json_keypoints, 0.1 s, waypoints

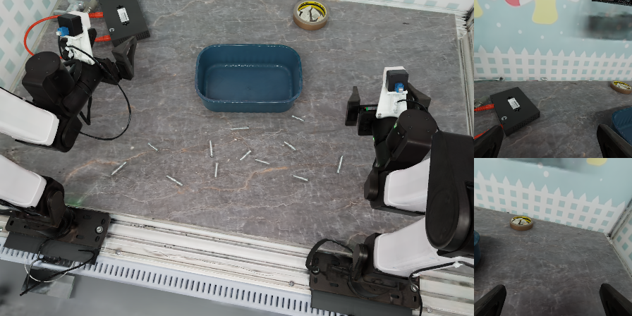R 356 -295 127, 98 8 -18, 11 -98 18, 94. L 367 271 158, 99 -16 -6, -15 -99 8, 94. Camera -112 -89 728, 41 8 -91, 18 -98 -1
{"right": {"points": [238.2, -304.0, 148.2, 349.8, -239.3, 116.6, 362.1, -350.6, 136.9]}, "left": {"points": [248.5, 289.8, 165.5, 358.0, 214.6, 162.6, 375.4, 327.4, 153.8]}}

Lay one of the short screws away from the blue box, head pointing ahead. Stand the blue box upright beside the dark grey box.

{"right": {"points": [231.4, -286.8, 152.8, 341.8, -223.7, 115.2, 352.7, -334.8, 129.1]}, "left": {"points": [250.4, 279.1, 174.1, 358.5, 204.0, 158.7, 375.1, 315.0, 147.1]}}
